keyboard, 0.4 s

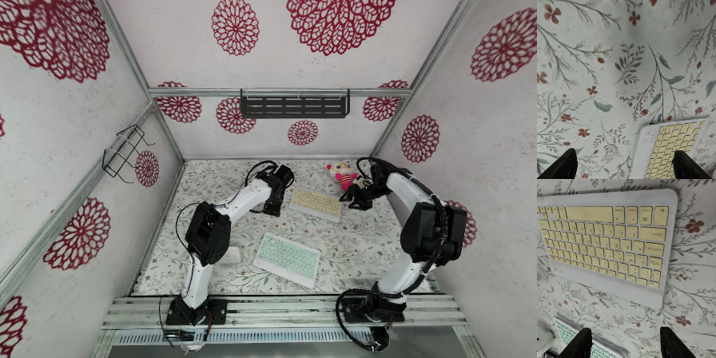R 345 692 441, -46 87 15, 81 49 -31, 51. L 33 701 436, 11 96 27, 23 -29 93, 75. Camera 798, 0 77 64, 100 0 0

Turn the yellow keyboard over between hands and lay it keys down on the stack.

R> x1 L> d46 f9 w46 i4 e3 l1
